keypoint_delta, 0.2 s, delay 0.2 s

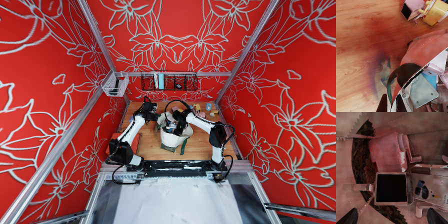R 68 753 355, -34 87 -36, 28 46 84, 83. L -103 681 502, 29 81 51, 94 -13 -31, 10. Camera 879, 0 77 64, 100 -1 0

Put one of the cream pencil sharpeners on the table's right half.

R502500502501493490502502496 L500500500491501503510498497
